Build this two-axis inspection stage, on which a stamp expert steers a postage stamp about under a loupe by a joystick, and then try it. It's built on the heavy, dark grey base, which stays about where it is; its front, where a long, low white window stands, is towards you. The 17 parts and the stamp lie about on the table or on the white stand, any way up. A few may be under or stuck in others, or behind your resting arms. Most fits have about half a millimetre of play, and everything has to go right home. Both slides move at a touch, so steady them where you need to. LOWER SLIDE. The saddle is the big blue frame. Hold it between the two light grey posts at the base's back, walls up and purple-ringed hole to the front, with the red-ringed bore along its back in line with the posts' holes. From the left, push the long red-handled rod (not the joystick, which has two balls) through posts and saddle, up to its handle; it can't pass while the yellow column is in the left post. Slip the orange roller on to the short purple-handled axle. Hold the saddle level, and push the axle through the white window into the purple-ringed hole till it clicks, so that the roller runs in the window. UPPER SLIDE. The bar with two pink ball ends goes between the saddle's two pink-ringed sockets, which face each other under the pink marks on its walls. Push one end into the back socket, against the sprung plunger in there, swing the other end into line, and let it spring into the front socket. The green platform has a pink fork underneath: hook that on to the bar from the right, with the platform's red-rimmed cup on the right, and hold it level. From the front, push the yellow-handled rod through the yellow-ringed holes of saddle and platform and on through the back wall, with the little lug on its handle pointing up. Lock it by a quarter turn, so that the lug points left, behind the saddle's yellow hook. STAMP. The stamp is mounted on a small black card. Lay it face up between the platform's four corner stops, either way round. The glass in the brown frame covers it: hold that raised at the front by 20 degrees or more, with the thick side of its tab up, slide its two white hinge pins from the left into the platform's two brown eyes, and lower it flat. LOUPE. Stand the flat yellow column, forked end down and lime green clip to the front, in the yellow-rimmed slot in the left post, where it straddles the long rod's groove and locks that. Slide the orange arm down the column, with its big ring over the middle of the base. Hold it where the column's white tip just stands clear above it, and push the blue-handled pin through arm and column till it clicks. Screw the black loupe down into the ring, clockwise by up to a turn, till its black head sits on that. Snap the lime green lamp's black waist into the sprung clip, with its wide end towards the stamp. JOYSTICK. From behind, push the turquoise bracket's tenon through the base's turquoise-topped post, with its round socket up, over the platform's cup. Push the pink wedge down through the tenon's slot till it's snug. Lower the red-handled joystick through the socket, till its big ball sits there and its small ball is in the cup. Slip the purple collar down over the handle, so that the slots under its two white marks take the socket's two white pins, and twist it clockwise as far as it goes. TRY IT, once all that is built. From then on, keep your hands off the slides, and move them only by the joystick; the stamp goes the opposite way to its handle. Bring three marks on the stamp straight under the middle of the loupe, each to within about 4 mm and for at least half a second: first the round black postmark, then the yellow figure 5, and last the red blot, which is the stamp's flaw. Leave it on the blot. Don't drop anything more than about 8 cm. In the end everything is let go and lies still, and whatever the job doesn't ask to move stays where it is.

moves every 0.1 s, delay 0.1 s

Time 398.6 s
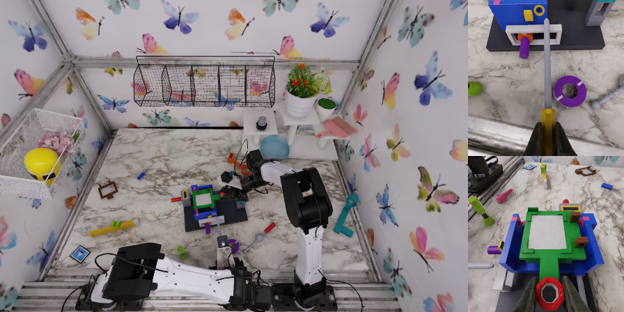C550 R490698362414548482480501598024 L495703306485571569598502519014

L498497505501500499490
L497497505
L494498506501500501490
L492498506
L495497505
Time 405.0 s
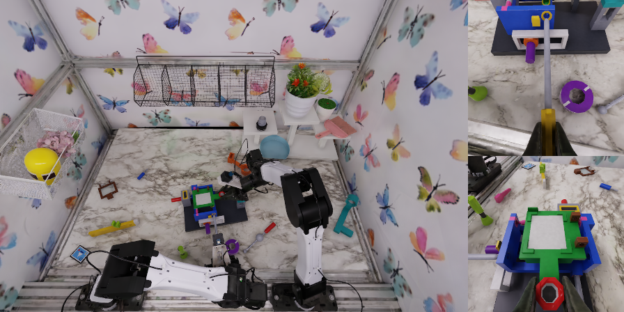C550 R490698363414548483480500598024 L492702308486571569598502519014

hold
L499499502
L498499504
L498498505
L498496506
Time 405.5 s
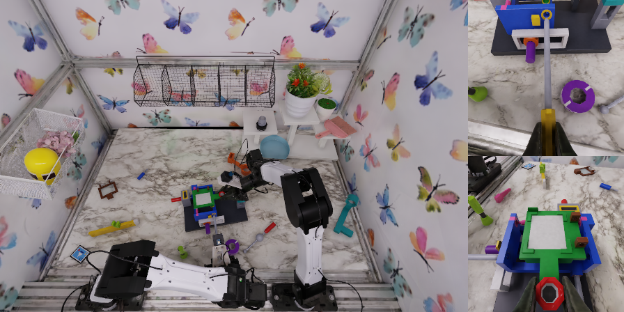C550 R490698363414548483480500598024 L491703308485571569598503518014

L499495508
L499495510
L499494511
L500492513501499498490
L500491513501499497490
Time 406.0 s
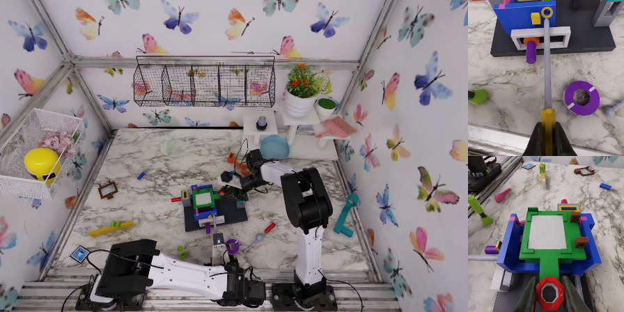C550 R490698363414548483480500598024 L491704309485571569598505517014

L499490515501498497490
L498490517502498497490
L498489520502498497490
L497489521502498497490
L497489524503497497490
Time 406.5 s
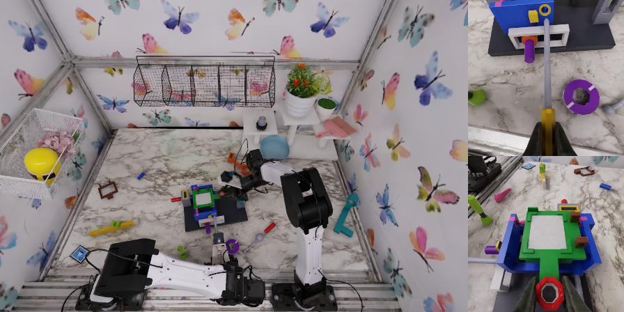C550 R490698363414548483480500598024 L491705309486572568599505515014

L500500500500500500490
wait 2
L499500503
L496496500502496500490
L493492496504494501490
L495492495504495500490
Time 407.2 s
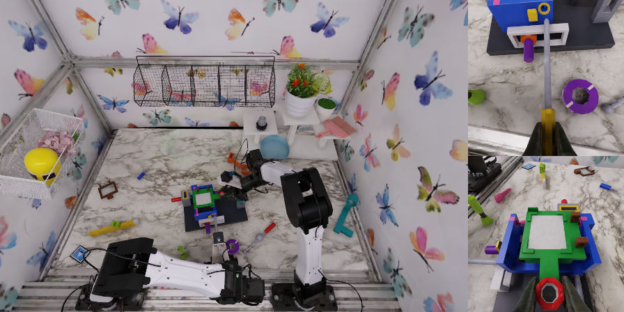C550 R490698363414548483480500598024 L491704309486573567599504516014

L500491496504497500490
L505492497503499498490
L508492497503499498490
L506493499503500499490
L504494499503500499490
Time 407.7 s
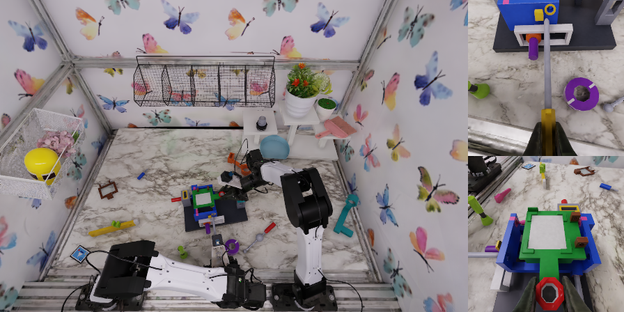C550 R490698363414548483480500598024 L491703307485572567598503519014

L502495501
L501495501
L501495501
L502495501
L502495501
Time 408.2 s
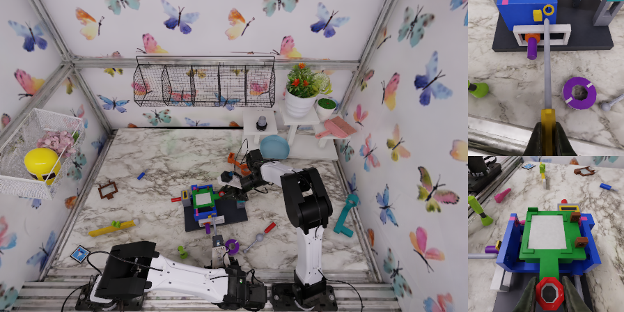C550 R490698363414548483480500598024 L491703307485572568598502519014

L502496501
hold
hold
hold
hold
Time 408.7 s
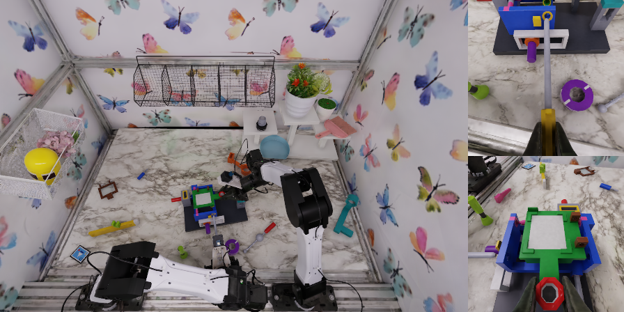C550 R490698363414548483480500598024 L492702307485570570598502519014

hold
L500501502
L499501505
R501500499 L499501506
L499501505
L500501503
L500501503
L500501503
L500501503
L500501503
L499501503
L498500502
hold
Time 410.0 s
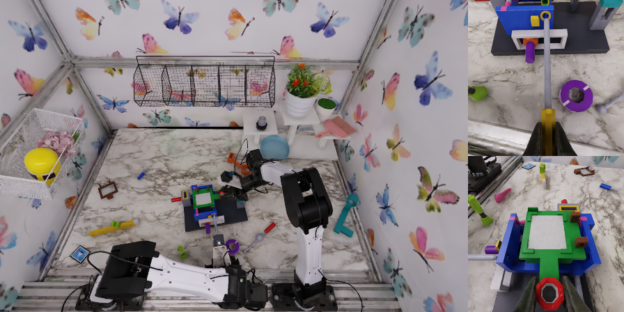C550 R490698363414548483480500598024 L492702308485570570598502519014

hold
L501498500
L501498500
L500498500
L500498500
L500498500
L500498500
L500498500
L500498500
L500498500
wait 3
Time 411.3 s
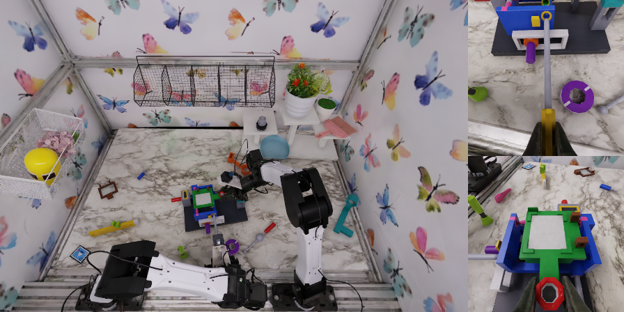C550 R490698362414548483480500598024 L492702308486570569598502519014

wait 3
L500500501
L500499502
L500499503
L500499504
L499499506
L499499507
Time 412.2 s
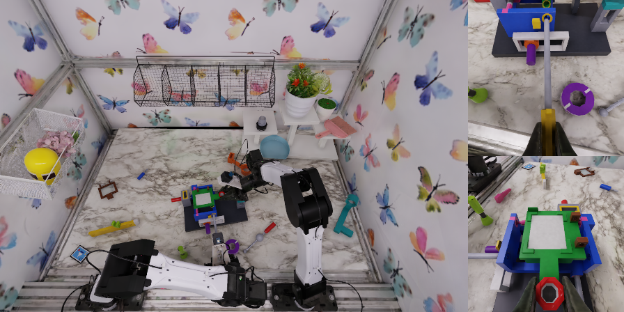C550 R490698362414548483480500598024 L491702309485571569598502519014

L499499507
L500500508
L499500509
L499500508
L499500508
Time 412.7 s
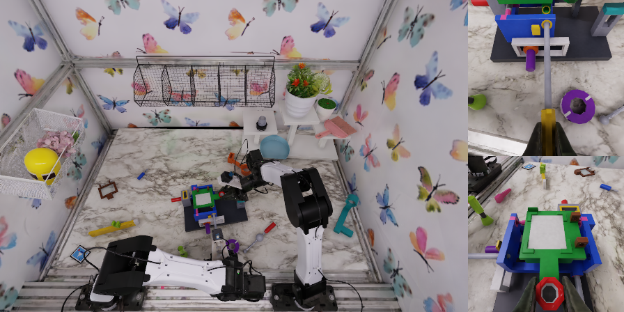C550 R490698362414548483480500598024 L491702312485571569598502519014

L499500507
L499500507
L499500508
L499500508
L499500507
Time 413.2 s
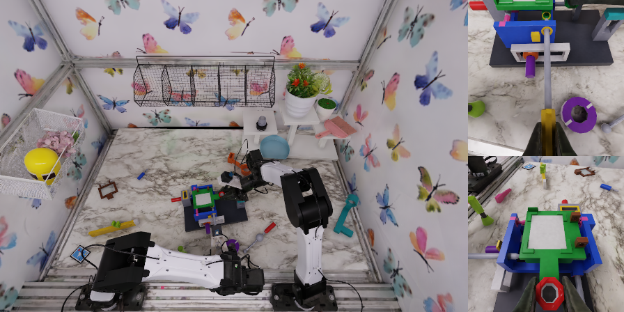C550 R490698362414548483480500598024 L490702315485571569598502519014

L499500508
L499500508
L499500508
L499500508
L499500508
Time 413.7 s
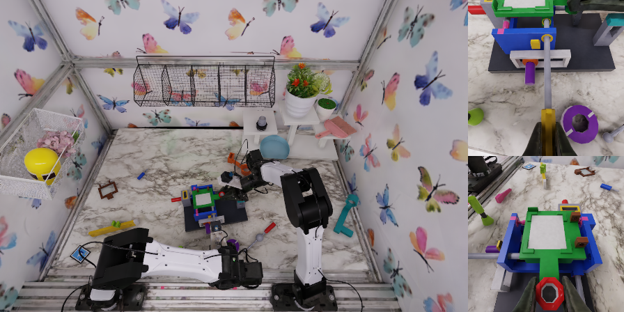C550 R490698362414548483480500598024 L490702318485571569598502519014

L499500509
L499500511
L499500511
L499500509
L499500508
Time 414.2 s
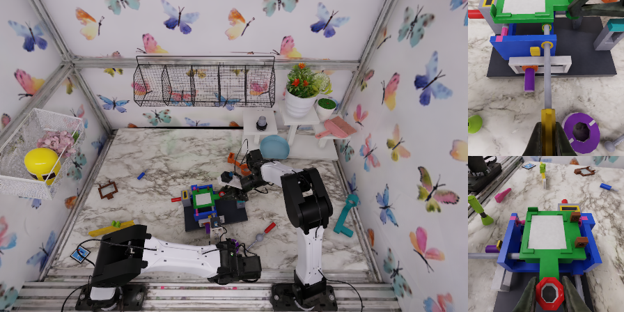C550 R490698362414548483480500598024 L489702321485571569598502519014

L499500509
L499500509
L499500510
L499500510
L499500509
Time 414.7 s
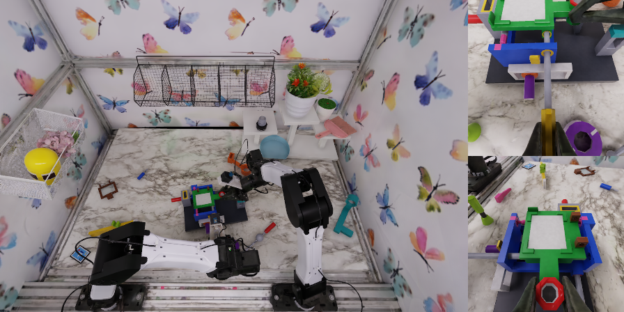C550 R490698362414548483480500598024 L489702324485571569598502519014

L499500509
L499500509
L499500508
L499500509
L499500509
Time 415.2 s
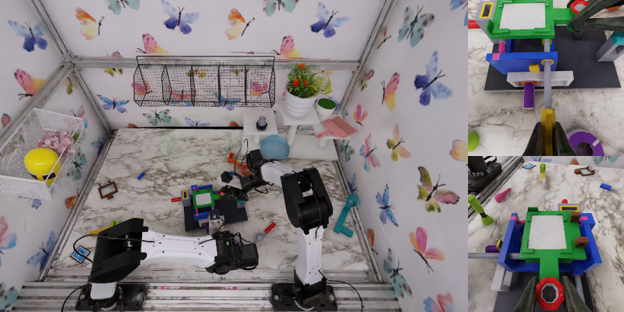C550 R490698362414548483480500598024 L488702327485570569598502518014

L499500508
L499500509
L499500509
L500500508
L500501508
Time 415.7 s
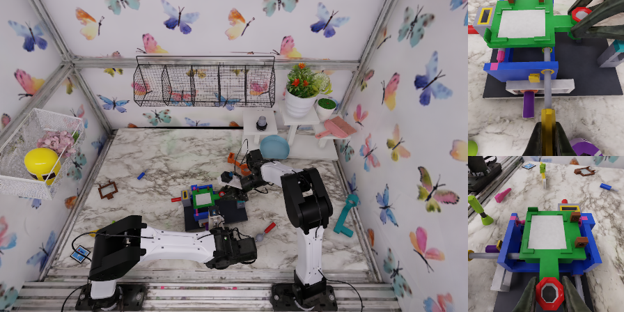C550 R490698362414548483480500598024 L487702330485570569598502519014

L499500509
L500501508
L499500509
L499500511
L499500512
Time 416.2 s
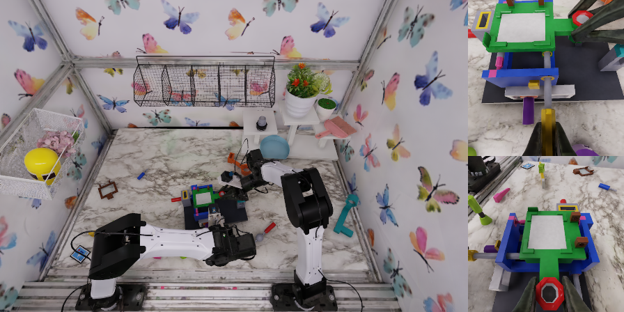C550 R490698363414548484481499598024 L487702332486570570598503518014

R499501498 L499500513
R499501497 L498500515
R499501497 L498500515
R499501497 L498500515
R499501497 L498500514
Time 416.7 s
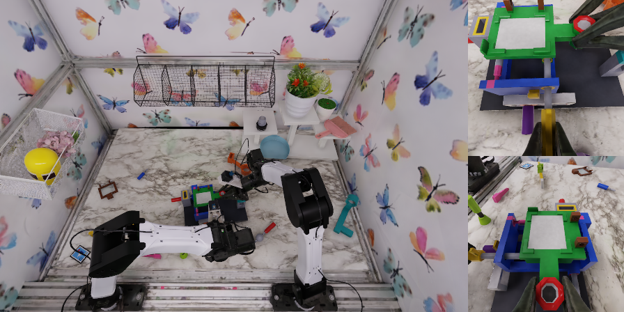C550 R490698363414548484481499598024 L487702335486571569598503518014

R499501498 L498500512
R499501498 L498500513
R499500498 L498500513
L498500512
L498500509
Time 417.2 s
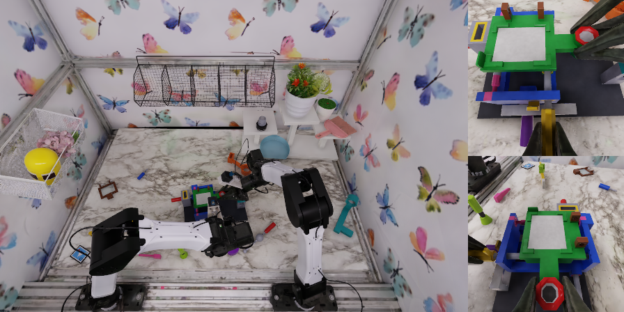C550 R490698363414548483481499598024 L486702338486571569598502518014

L499500508
L500500506
L500500503
L500500503
L500500503
L500500503
L500500503
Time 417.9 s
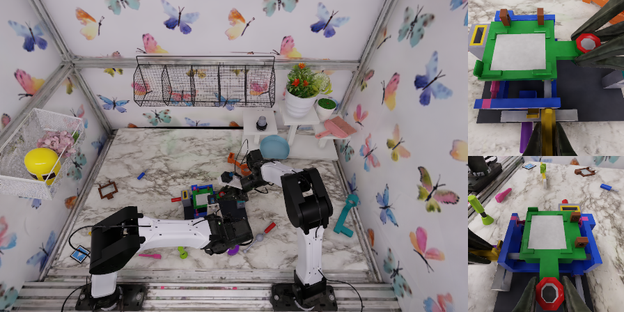C550 R490698362414548483480499598024 L486702340485571569598502519014

hold
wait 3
R500500501500501500514
R500500501500501500514
R500500501500501500513
hold
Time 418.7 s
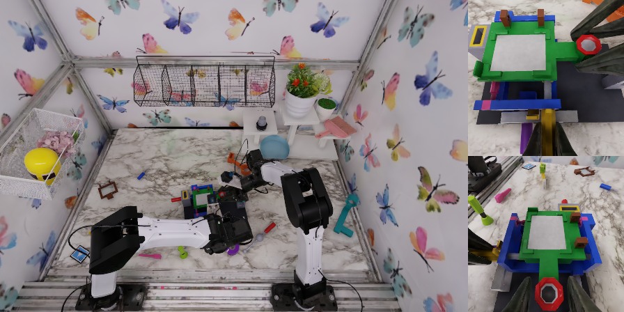C550 R490698362414548483480500598036 L485702341486571569598502518014

hold
hold
hold
hold
hold
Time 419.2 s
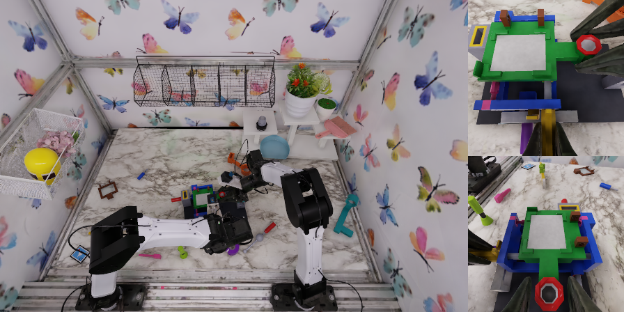C550 R490698362414548483481500598037 L485702341486571569598502518014

hold
R510496498499499499500
R519493495498498499500
R525489500499500499500
R527484508501503499500
R528482510502507498500
R528480509503510497500
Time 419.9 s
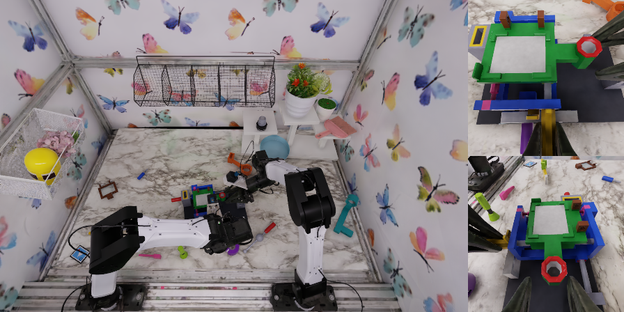C550 R496698362415549482483505598037 L485702341486571569598502518014

R539480507506516494500
R550484505507521492500
R554497500507524493500
R552509497507524494500
R538520489502517496500
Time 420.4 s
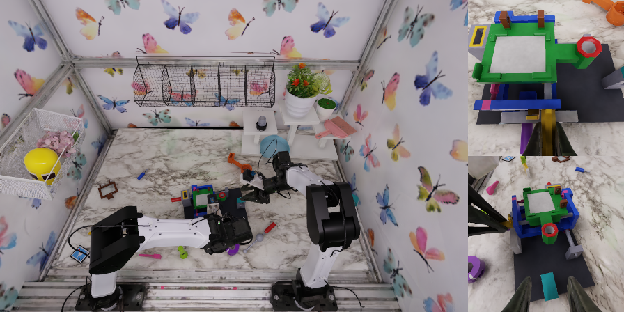C550 R512693360416555504505500600037 L485702341486571569598502518014

R526524487499511497500
R513514496501506498500
R508505502502503498500
R505497507504502499500
R505495508504502499500
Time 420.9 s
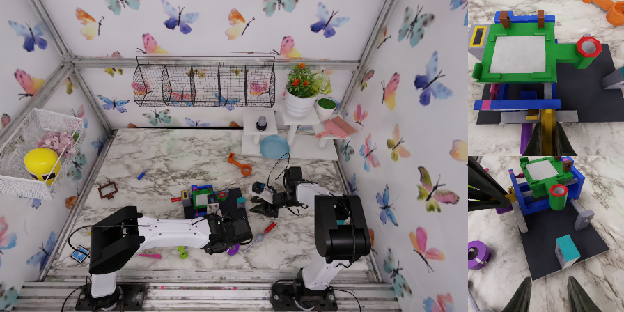C550 R519700354419557511516504599037 L485702341486571569598502518014

R505495507504502499500
R505495506503502499500
R504496505
R502498503
R501499502
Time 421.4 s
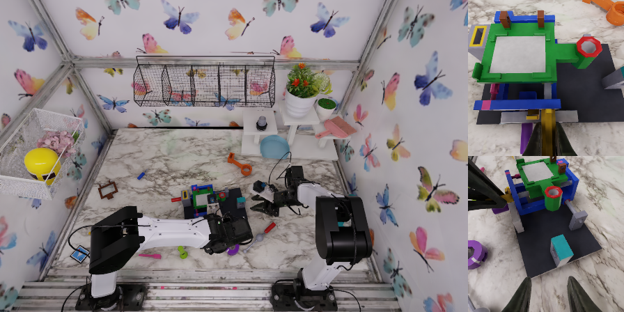C550 R520699355419557514517501598037 L485702341486571569598502518014

R500499502
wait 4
L513497505503500484508
L525493509507500468500
L525489509508501459500
L526486510510501455500
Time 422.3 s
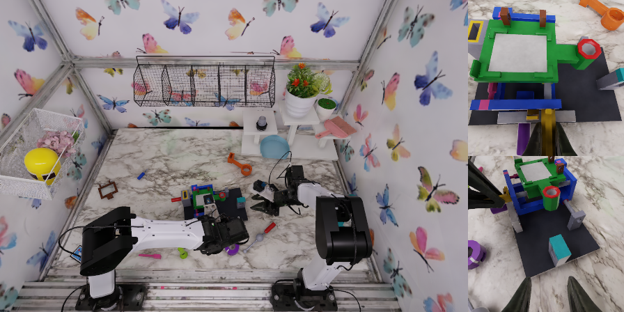C550 R521699356420558514518501598037 L485702341495571571598489518014

L526483509510501454500
L525481509511501454500
L521480508511501455500
L518480508511500456500
L510490505507499468500
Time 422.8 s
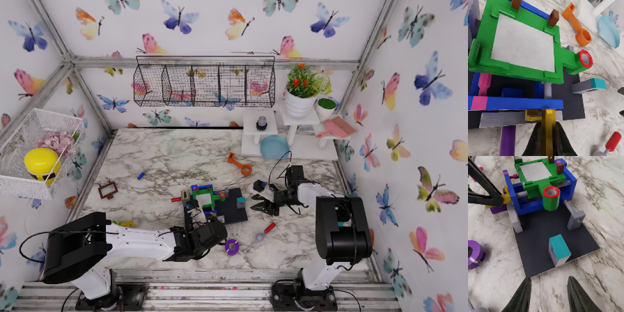C550 R521699356420558514518500598037 L485702341522562575586451515014

L501500502504499479500
L501499502502499487500
L502499502501499492500
L502499503500498495500
L502500503500498496500
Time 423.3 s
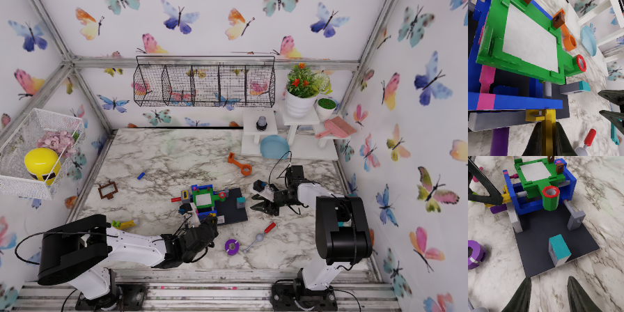C550 R521699356420558514518500598037 L485702340536551578572431512014

L502499502500498496500
L502500502500498496500
L502500503500498496500
L502500502500498497500
L502500502
L502500502
L502500502
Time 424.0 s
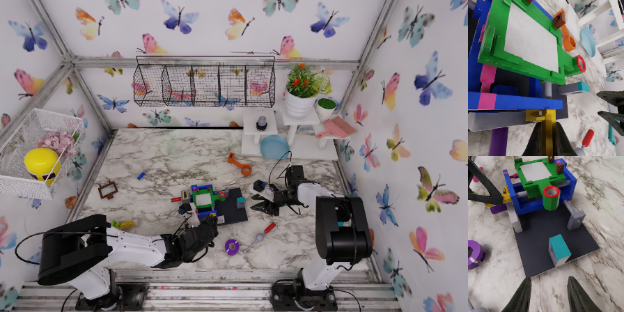C550 R521699356420558514518500598037 L485702341537551578570430513014

L501500502500499499514
L501500502500500499513
L503501499500501499508
L502503497
L502503497
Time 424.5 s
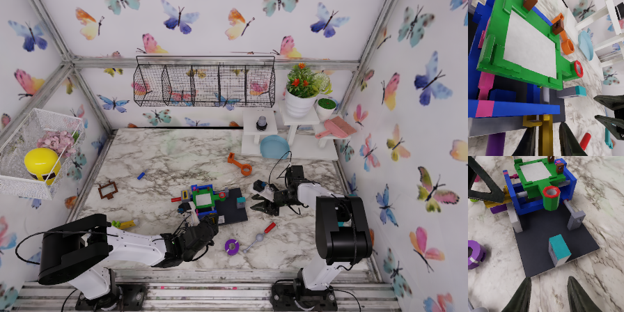C550 R521699356420558514518500598037 L485701342536549579568428514026

L502503497
L502503497
L502504497
L502504497
L502503497
L502503497
L502503497
L502503497
L502503497
L497503491499501503500
L493502486498500504500
L490502483498500505500
L489502481497500506500
L495496479498503503500
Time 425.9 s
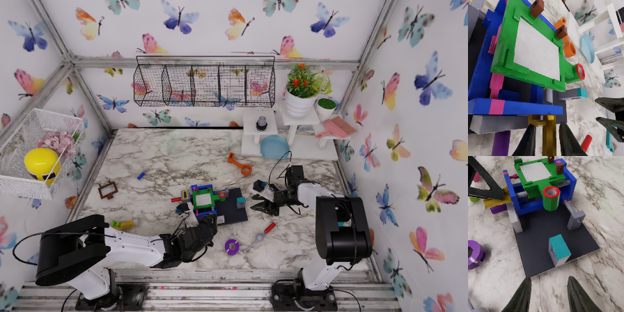C550 R521699356420558514518500598037 L484700341534549580568428515026

L502492475499506500500
L505495477498507500500
L505499481497506501500
L504504485497506502500
L504505486496506503500
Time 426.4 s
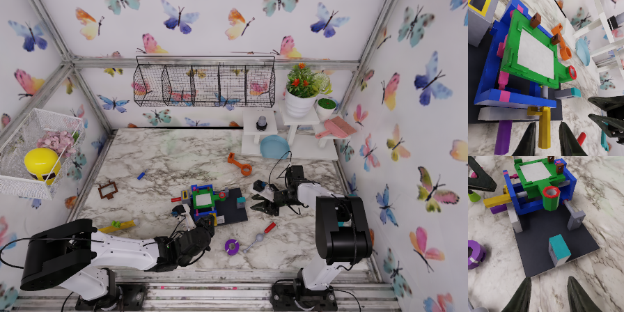C550 R521699356420558514518500598037 L482697339533547582567427515026

L505505486497506502500
L506505486497506502500
L505504488497506501500
L503503491497504501500
L502503495497503501500
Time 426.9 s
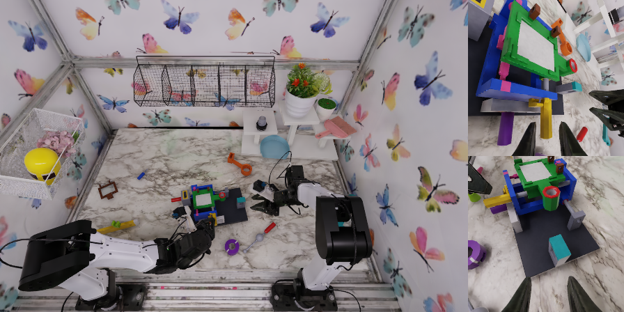C550 R521699356420558514518500598037 L482697336535549580568428514026

L502502497
L502501498
L502499500
L502498501
L502498501
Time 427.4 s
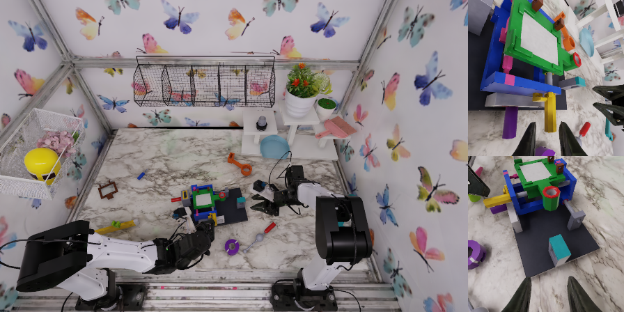C550 R521699356420558514518500598037 L482698335536551578570430514026

L502497501
L502498501
L502498501
L502497501
L502497501
L501498501
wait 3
L492497498497500509513
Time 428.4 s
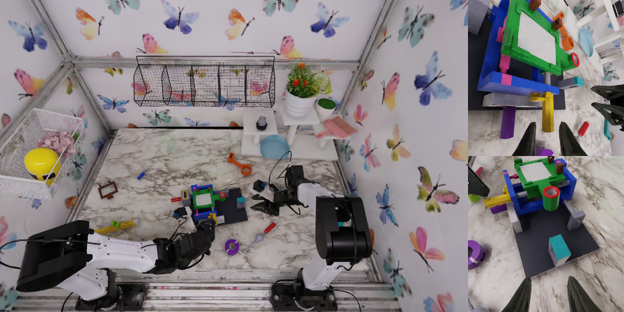C550 R521699356420558514518500598037 L483698335536551578570429514026

L484495496494501519513
L490496495488503528509
L495503494483506536500
L493512493478507542500
L486521490476507547500
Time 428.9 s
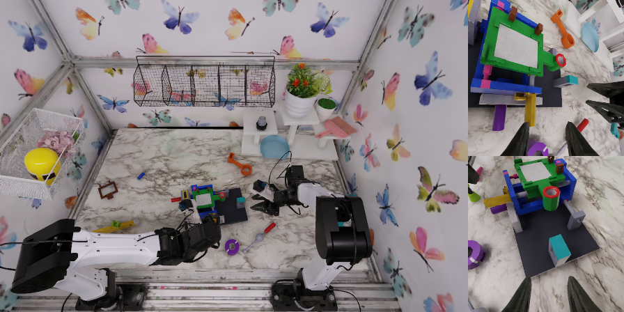C550 R521699356420558514518500598037 L486690335531559574578440516040

L474520488474505549500
L468513487474505548500
L470507490477503543500
L473505494481502538500
L481519497487501526500
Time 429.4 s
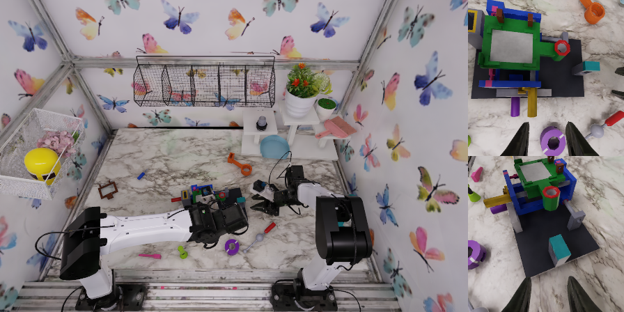C550 R521699356420558514518500598037 L490688335502583556597484519040

L486532499493501515500
L485531498495501510500
L488524499496500508500
L491516500497500506500
L491514500497500506500
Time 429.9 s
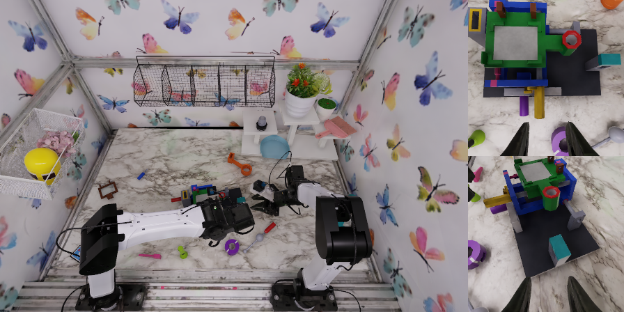C550 R521699356420558514518500598037 L489691335493585552598496519040

L490514500497500506500
L489514500497500507500
L490513499497500506500
L492510499497500505500
L494505498498500503500
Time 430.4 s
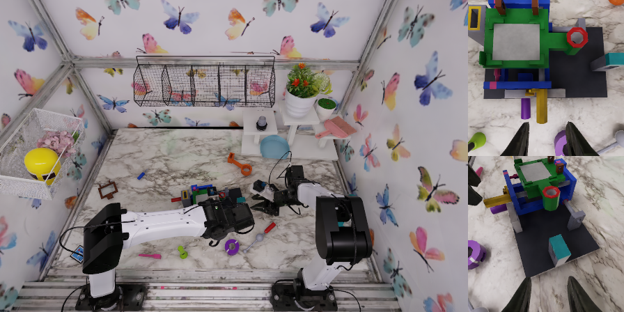C550 R521699356420558514518500598037 L488694336491586550598499519040

L496501499
L498500499
hold
hold
hold
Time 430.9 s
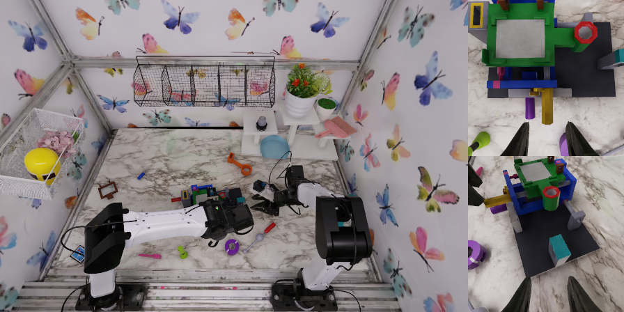C550 R521699356420558514518500598037 L487695335489586549598502519040

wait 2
L500502502
L499504503
L498507504
L500505504
L502503503
L504500502
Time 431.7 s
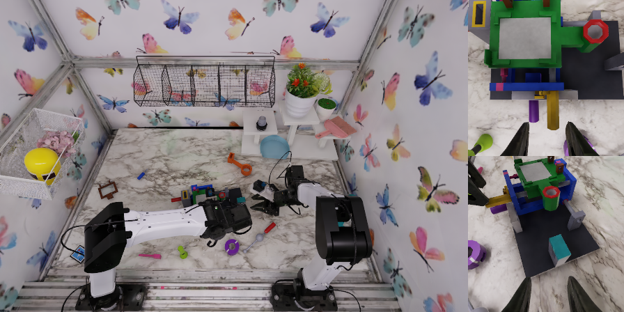C550 R521699356420558514518500598037 L485697336487586549598504520040

L504500502
L503500501
L503500501
L503500501
hold
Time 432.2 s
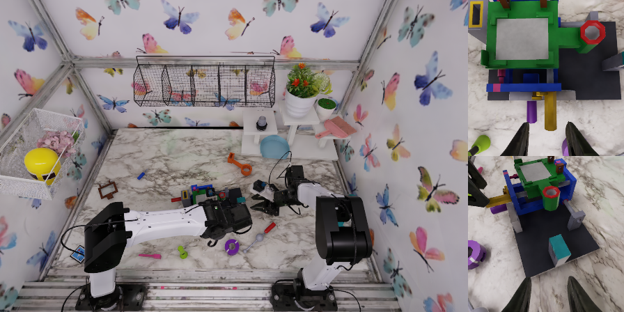C550 R521699356420558514518500598037 L486697336488586549598502519040

hold
hold
L502504504501500498500
L505507507501500497500
L504506506501500497500
